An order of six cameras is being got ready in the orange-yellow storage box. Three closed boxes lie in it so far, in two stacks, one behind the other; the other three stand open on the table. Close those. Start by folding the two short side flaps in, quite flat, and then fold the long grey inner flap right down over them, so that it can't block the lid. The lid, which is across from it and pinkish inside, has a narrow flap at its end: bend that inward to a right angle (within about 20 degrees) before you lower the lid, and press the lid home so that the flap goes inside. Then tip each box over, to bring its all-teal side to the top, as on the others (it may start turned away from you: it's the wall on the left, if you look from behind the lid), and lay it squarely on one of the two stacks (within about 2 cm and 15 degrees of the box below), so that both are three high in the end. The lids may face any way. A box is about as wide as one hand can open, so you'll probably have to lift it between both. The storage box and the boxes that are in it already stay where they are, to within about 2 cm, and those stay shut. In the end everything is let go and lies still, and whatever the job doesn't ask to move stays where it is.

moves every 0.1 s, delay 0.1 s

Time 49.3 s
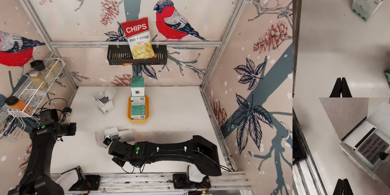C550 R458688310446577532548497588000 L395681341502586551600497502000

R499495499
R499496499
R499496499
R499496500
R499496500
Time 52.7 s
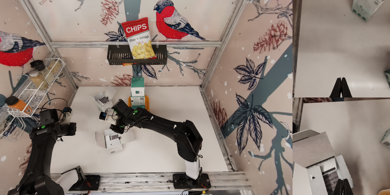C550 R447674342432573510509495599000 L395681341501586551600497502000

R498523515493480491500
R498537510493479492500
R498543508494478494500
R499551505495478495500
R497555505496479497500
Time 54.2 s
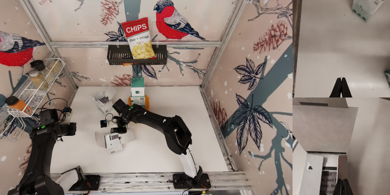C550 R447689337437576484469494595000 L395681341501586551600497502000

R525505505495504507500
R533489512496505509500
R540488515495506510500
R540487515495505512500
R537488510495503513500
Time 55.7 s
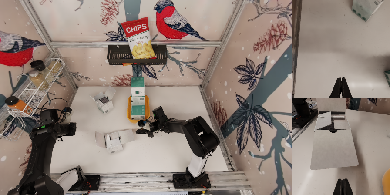C550 R483698343409541489484490598000 L395681341501586551600497502000

R491517489494491514500
R491517488491492510500
R490511489491493508500
R490507489491493506500
R491508490491494504500
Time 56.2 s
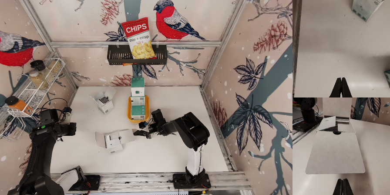C550 R479701342406528482478489597000 L395681341501586551600497502000

R492509491490495503500
R492509493490495503500
R492509494490495502500
R494508495492496501500
R497507495493496501500
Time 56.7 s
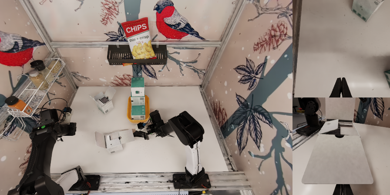C550 R476703340405523477475493597000 L395681341501586551600497502000

R499507495493497500500
R500508495493497500500
R500509495493498499500
R501509495493498499500
R501508495494498499500
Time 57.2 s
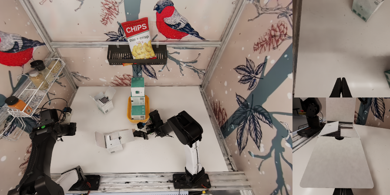C550 R475703340405521475474494596000 L395681341501586551600497502000

R500504497496499499500
R500502498
hold
hold
hold
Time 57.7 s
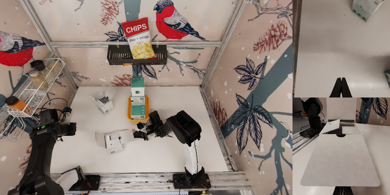C550 R475704339406521473472498596000 L395681341501586551600497502000

R502489498498499499500
R505477496496499498500
R505463499498499498500
R505450502502500500500
R495444503505501502500
R488445499505502501500
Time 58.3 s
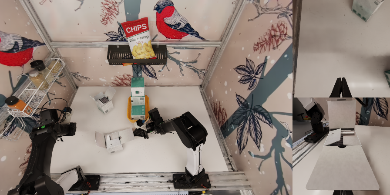C550 R475695339407522472472502596000 L395681341501586551600497502000

R475453495504502501500
R465457494504503501500
R460470494503504501500
R459478496503505501500
R469484502503506501500
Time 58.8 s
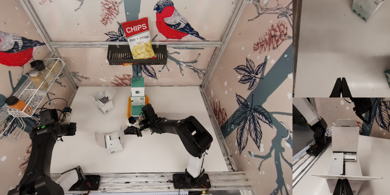C550 R464681333407521469468499595000 L395681341501586551600497502000

R469494504503506502500
R468506504502506501500
R468517502502505501500
R469520501503505502500
R477523504504505503500
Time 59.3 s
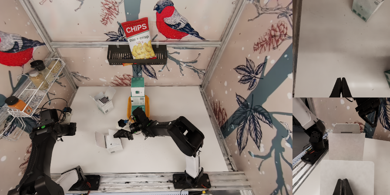C550 R452684329408522468468501595000 L395681341501586551600497502000

R482525507504505503500
R489518509503506501500
R495512509501506499500
R493494507500510492500
R488475507500513488500
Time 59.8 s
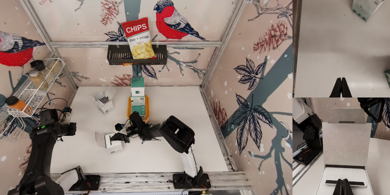C550 R447690329407520469468499595000 L395681341501586551600497502000

R482456505501516486500
R480438503504517488500
R480437503507519489500
R482447503507520487500
R481469501506521484500
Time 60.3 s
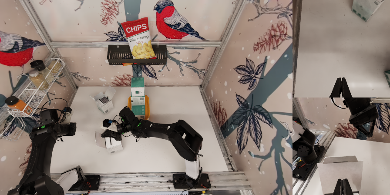C550 R437671326407532482481499598000 L395681341501586551600497502000

R482485503505521484500
R490495506504518487500
R491501510504515490500
R491506514503513491500
R488505513504511494500
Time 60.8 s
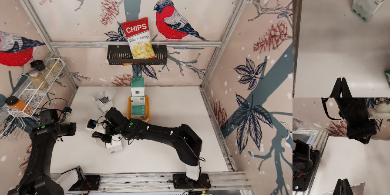C550 R429664323411545497495496600000 L395681341501586551600497502000

R488503510504509495500
R491500508504507497500
R491497509504507498500
R492495509504506499500
R491495508503506499500
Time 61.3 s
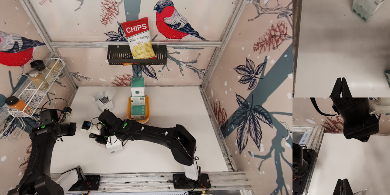C550 R425667323414551503500495600000 L395681341501586551600497502000

R491495507503505500500
R494496508503505500500
R496496508503504500500
R498495509503504501500
R498494508503504502500
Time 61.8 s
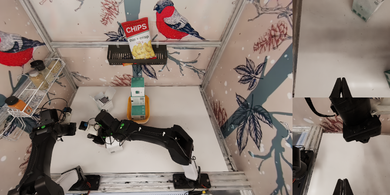C550 R423667323415553504501494600000 L395681341501586551600497502000

R498494508503504502500
R498494508503504502500
R498494506503503502500
R498493505502502502500
R498493503
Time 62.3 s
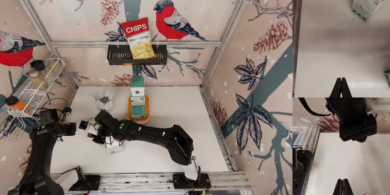C550 R423667325415553507504493600000 L395681341501586551600497502000

R498494501
R499495501
R499497500
R500498500
hold
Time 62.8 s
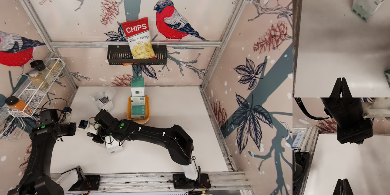C550 R422666325415551509505492600000 L395681341501586551600497502000

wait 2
R499498500500499501500
R497496501
R500505502501499502500
R503516503
R507527502
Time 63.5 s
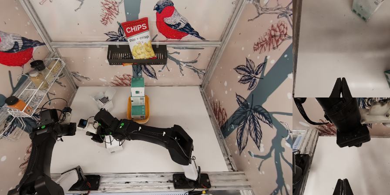C550 R422664326413549509505491599000 L395681341501586551600497502000

R509530502
R508522502500499499500
R508517502500499498500
R507510502
R506505501499499496500
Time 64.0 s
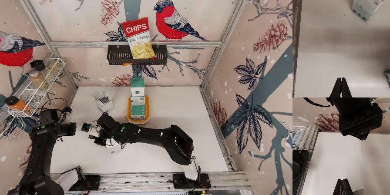C550 R423672325414550508505491600000 L395681341501586551600497502000

R507492501499499497500
R508480502499499497500
R521474503499501498500
R535473505499502499500
R546475506499503499500
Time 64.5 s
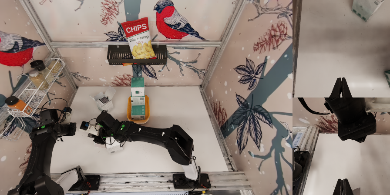C550 R423668325414551508505492600000 L395681341501586551600497502000

R552478506499503500500
R552483504499503499500
R552491502498502498500
R551496502498502498500
R552499503498502498500
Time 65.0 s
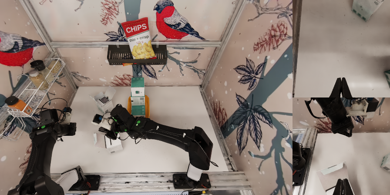C550 R439658328414549513511492599000 L395681341501586551600497502000

R552502502
R552504502499501498500
R552506501499501498500
R552508500
R551510500499500498500
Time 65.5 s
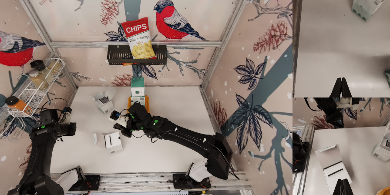C550 R460656332414548518517493598000 L395681341501586551600497502000

R551512499498500498500
R550514498498500498500
R549514497498500498500 L507502493499499501500
R549514496498501499500 L514504485497499501500
R548515496497501499500 L519506478495498501500
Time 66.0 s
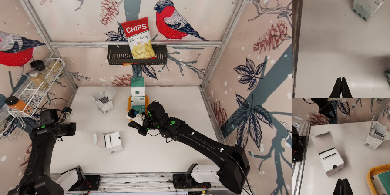C550 R478657336415547523523494597000 L395681341501586552600498502000

R548515495497501499500 L522509473494497500500
R548515496496501499500 L521512472492496499500
R547516494496501499500 L521513472492496499500
R546515493496501500500 L520513472492495499500
R545514492495501500500 L520513471492495500500
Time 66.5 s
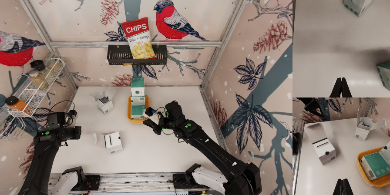C550 R498658339416545531532494595000 L404681334500587550600499500000

R544513491495501500500 L518513472493494500500
R543511491495501501500 L517513472493494500500
R543511490494502502500 L516513472493493500500
R540510489494502503500 L514512473493493501500
R525511486494499502500 L507511479493493501500
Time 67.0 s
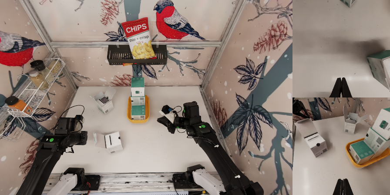C550 R517658343420544540542496590000 L414682327501588547600499500000

R518508486496498502500 L504510482494493501500
R515506489497498502500 L503510484495493501500
R518503493498500502500 L506509485496496501500
R517501494498501502500 L505508486496496500500
R512500493498500502500 L502508488496495501500
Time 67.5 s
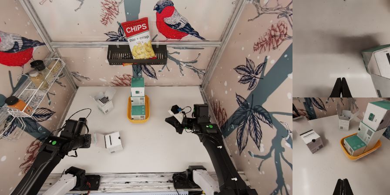C550 R526659344421544543547497588000 L419682323501589545600498502000

R509499493 L501508489496496501500
R507500493498499502500 L500508490497497501500
R506501494 L499507490497497501500
R506501494498499502500 L499507490497497502500
R507500494498500502500 L500508490497498502500
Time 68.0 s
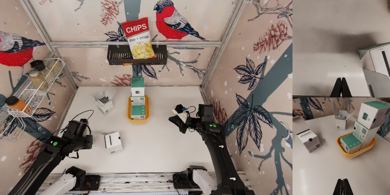C550 R531658345423543546550496587000 L421683322502590544600496503000

R505500494 L498507491497498502500
R502500492498499502500 L496507492497497502500
R499501492498498502500 L495507493497497503500
R498501492498498502500 L495507493498498503500
R498501492498498502500 L495507493498499503500
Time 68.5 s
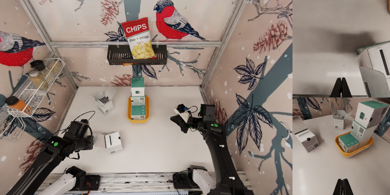C550 R533658346424543548551495586000 L423683321502590543600495504000

R498501492498498502500 L495507494498499503500
R499501493498498502500 L496506494498499502500
R499500494 L497504496
R499500496 L498502498
R499500498
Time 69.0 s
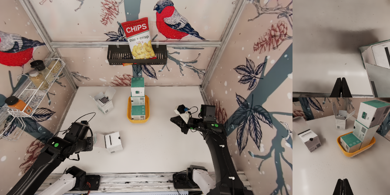C550 R533658344422543546550498587000 L421684319500591542600497505000

hold
hold
hold
L512492504499500501500
L524485507499500502500
L535477512
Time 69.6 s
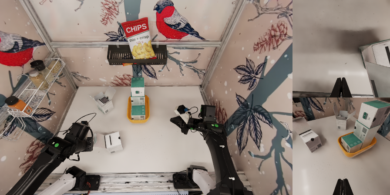C550 R533658344422542545549498587000 L423684319500591541600499504000

L536472516503496499500
L525476513504493498500
L527483513504493497500
L531488514503494497500
L535491515503496497500
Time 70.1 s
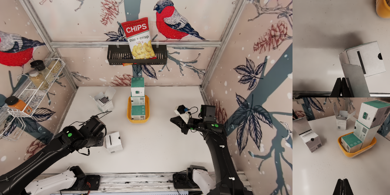C550 R533658344422542545549498587000 L436678323499591541600499503000

L538497518503496496500
L539502519504496495500
L532500517505497495500
L532507517505498495500
L532513517505498494500
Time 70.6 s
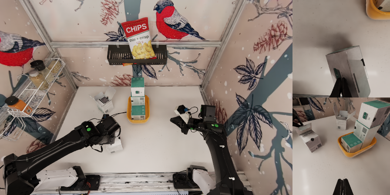C550 R533658344422542545549498587000 L449681327499592540600500504000

L526511514504498495500
L519523510503498497500
L513531507502498498500
L511534506
L507522504500499500500
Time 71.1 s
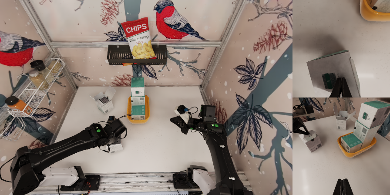C550 R533658344422542546549498587000 L455690329500591541600498505000

L504508503501500500500
L500500500500500500500
L500500500
hold
hold
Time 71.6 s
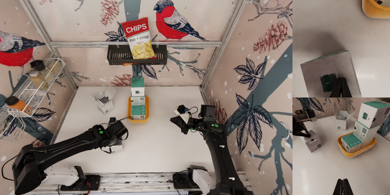C550 R533658344422542546549498587000 L455693330499591541600499505000

L498492497498500501500
L497484494497500501500
L497483495490497498540
L497484497485494495540
L495489499480490494540
L494495497477490495540
L495497495476490496540
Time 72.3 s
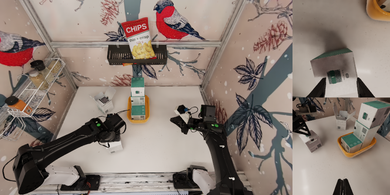C550 R533658344422542546549498587000 L453687331500595533599496512046

L496495494476490495522
L497493496477490495506
L498494497479491496500
L499495495483493497500
L501500494489497498500
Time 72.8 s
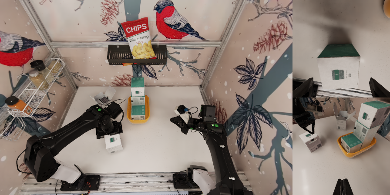C550 R533658344422542546549498587000 L451685333501600506596497529087

L501503494493499499500
L502506496496500499500
L501509498497500500500
L501509499
L501507499
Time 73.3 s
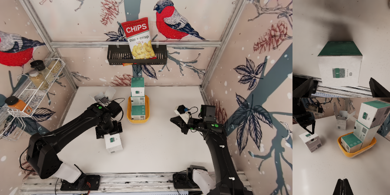C550 R533658344422542546549498587000 L450686333502600501595498531087

L502505500
L502505500
L501505499
L501505499
L501504499
L501502499
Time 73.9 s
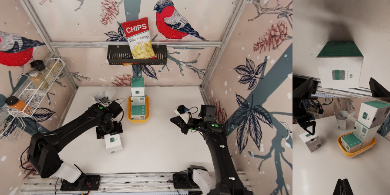C550 R533658344422542546550498587000 L451687333502600500595498531087

hold
hold
hold
hold
L500506501501500499500
L500512503
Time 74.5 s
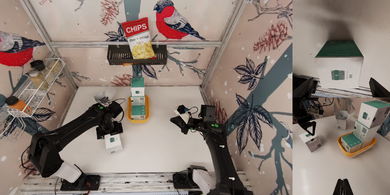C550 R533658344422542546550498587000 L451688332502600499595498531087

L500513502
L502511504
L503510504
L503511504
L502514503
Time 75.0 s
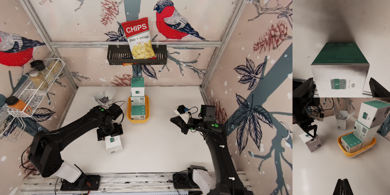C550 R533658344422542546550498587000 L450693332503600499595498532087

L503517504
L502523503502500499500
L503526504
L502526503502501499500
L500527502501501500500
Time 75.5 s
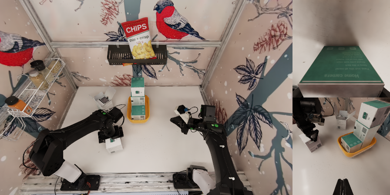C550 R533658344422542546550498587000 L450701332503600499595498532087

L499520500500500501500
L498512499499500501500
L498504500500500501480
L498501500500501501480
L498501500500501501484
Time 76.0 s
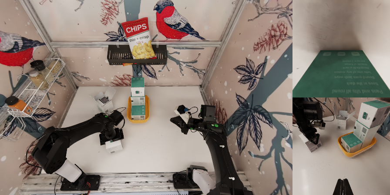C550 R533658344422542546550498587000 L450707332503600498595498532085

L498501500500501501487
L498501500500501501487
L498501500500501501487
L497499499
L497498499
L497490498
L496483498
L498474500
L500466503502500500490
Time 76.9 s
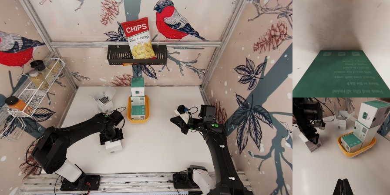C550 R533658344422542546550498587000 L449707331502600497595499531081

L503468506504500499490
L503475505504500498490
L500482502503500499490
L501484501503500499490
L502484503504500498490
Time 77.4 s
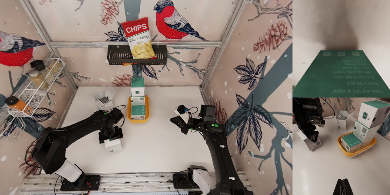C550 R533658344422542546550498587000 L449702331501600496595500531081

L502484504504500498490
L502486504504500498490
L502490503
L501496501
hold
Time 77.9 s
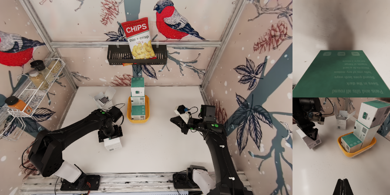C550 R533658344422542546550498587000 L450698332503600500595497531082

hold
hold
hold
L508486514509501501490
L514471528517502503490
L521462535524502503490
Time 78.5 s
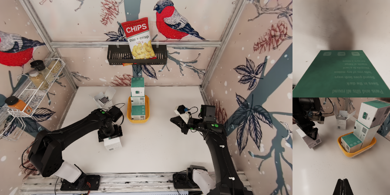C550 R533658344422542546550498587000 L450696334502600503595497530082

L523461536527502502490
L519468530528501503490
L518469530529501502490
L519469531532500501490
L521467534533500500490
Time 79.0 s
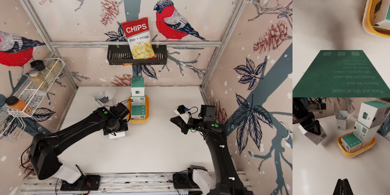C550 R533658344422542546550498587000 L458685341499596528597494523082

L522468534534499500490
L522470534535499500490
L521473533535499499490
L520475533535499499490
L519477533535498500490
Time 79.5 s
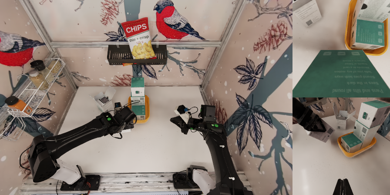C550 R533658344422542546550498587000 L466677349499581558598491515082

L521476534536498499490
L522477535536498499490
L523479536536498499490
L523482537536498500490
L523485537535498500490
